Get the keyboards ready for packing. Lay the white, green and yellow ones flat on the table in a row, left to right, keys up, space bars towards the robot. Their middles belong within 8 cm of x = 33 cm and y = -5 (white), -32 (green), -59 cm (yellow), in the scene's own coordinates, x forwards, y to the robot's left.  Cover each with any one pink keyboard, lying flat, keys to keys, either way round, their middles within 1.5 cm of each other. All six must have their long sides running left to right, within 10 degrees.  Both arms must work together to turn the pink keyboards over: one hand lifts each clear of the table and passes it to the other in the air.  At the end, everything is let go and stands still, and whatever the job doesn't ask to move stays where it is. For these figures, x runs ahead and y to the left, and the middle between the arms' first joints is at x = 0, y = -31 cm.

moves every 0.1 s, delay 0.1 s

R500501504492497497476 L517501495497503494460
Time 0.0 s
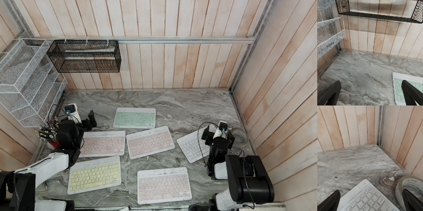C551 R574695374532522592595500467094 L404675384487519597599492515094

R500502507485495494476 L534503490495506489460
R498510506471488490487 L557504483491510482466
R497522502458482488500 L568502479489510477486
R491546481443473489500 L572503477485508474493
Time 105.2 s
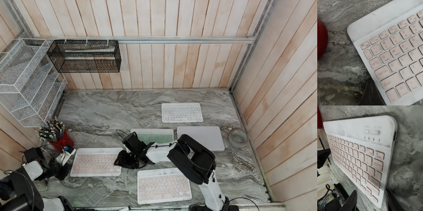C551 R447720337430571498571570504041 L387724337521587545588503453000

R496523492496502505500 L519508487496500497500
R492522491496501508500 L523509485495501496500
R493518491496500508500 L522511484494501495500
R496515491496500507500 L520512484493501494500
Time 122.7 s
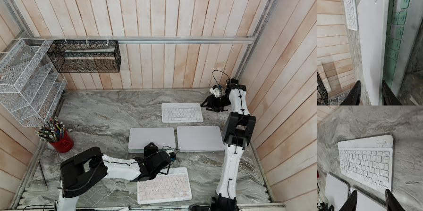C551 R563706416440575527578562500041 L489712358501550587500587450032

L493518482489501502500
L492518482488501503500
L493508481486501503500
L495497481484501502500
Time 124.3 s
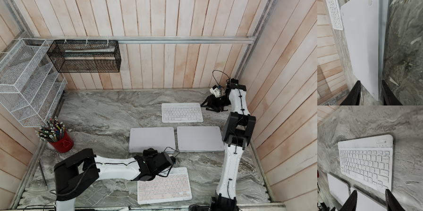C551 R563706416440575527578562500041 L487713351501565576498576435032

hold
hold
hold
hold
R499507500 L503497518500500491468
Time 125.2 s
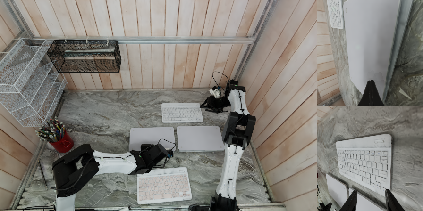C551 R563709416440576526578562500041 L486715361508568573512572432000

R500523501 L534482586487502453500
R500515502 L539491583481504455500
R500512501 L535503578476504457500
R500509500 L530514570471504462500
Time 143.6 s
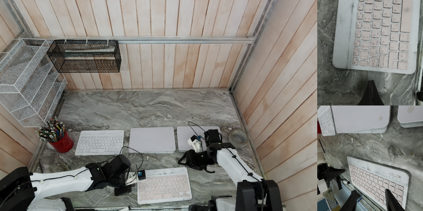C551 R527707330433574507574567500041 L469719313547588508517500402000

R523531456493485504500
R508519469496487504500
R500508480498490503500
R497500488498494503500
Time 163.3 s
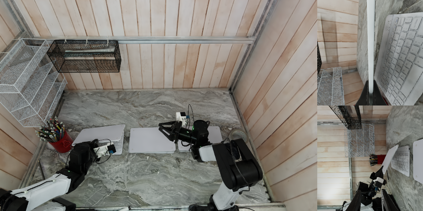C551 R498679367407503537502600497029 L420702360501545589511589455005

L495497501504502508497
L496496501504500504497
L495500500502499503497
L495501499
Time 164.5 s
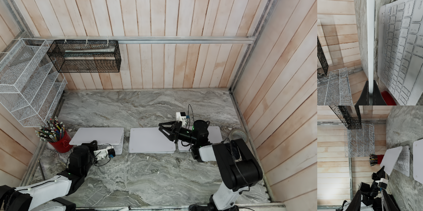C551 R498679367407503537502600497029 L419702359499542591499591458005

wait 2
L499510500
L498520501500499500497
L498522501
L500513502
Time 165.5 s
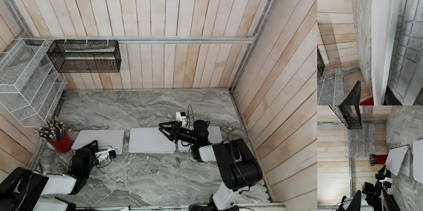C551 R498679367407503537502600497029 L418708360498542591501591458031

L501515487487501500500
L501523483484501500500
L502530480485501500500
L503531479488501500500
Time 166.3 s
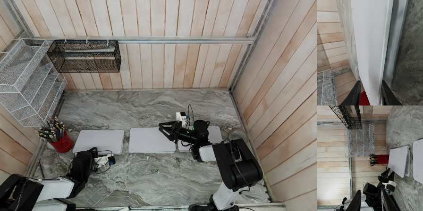C551 R498679367407503537502600497029 L417715353497553585501585447032

L502504484486501500500
L501500483483501501500
L502502484484501501500
L501512483484501502500
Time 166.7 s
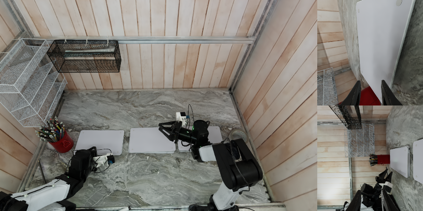C551 R498679367407503537502600497029 L418709352498554584503584446032

L500525481484502503500
L500523484486502502500
L502516488490502501500
L502514490491502501500
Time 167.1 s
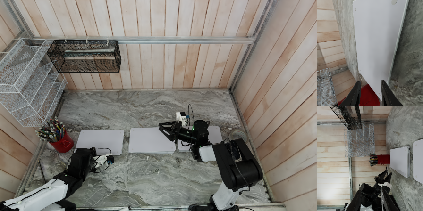C551 R498679367407503537502600497029 L417711350497560580503580440032

L503511492493502501500
L503507494495502500500
L502503497497501500500
hold
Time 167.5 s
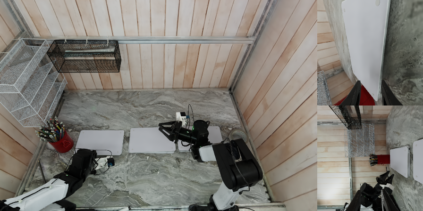C551 R498679367407503537502600497029 L417714348497565576501576435032

hold
hold
hold
hold
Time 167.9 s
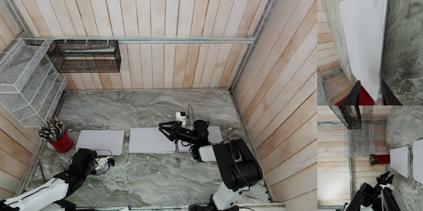C551 R498679367407503537502600497029 L418714348497566575501575434032

L499485497499500500500
L499472493497500500500
L498452486494500500500
L495446477489500500500
L492466468484500502500
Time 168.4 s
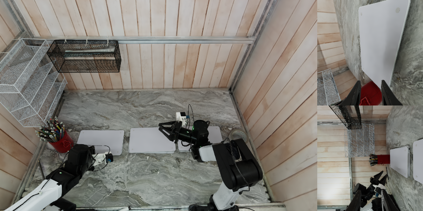C551 R498679367407503537502600497029 L418699349499563578503578437032

L490490463479500504500
L490514467480500505500
L492519476484500504500
L495515485490500503500
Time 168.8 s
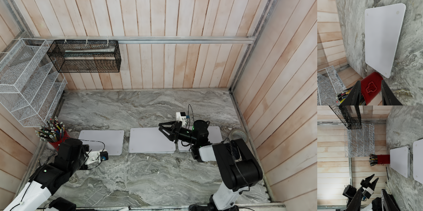C551 R498679367407503537502600497029 L417689342499570571503571430032

L497508492495500501500
L498504496
L499502498
L499502499
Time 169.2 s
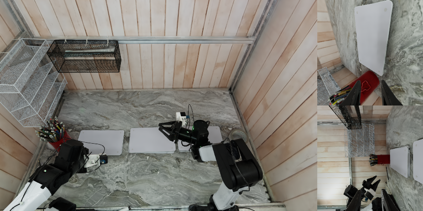C551 R498679367407503537502600497029 L416692339499574567502567426032

hold
hold
hold
hold
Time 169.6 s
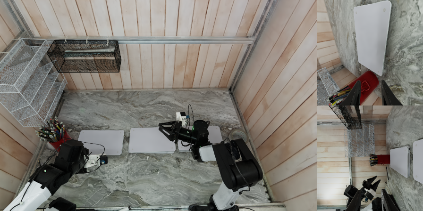C551 R498679367407503537502600497029 L416692339499575567502567425032

hold
hold
hold
hold
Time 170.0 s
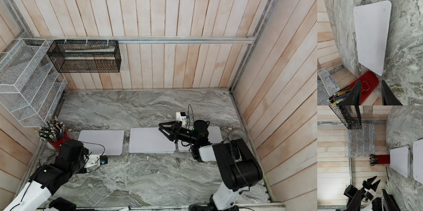C551 R498679367407503537502600497029 L416692339499575567502567425032

hold
hold
hold
hold
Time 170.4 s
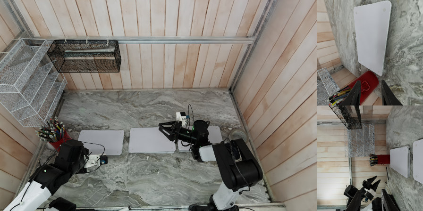C551 R498679367407503537502600497029 L416692339499575567502567425032

done
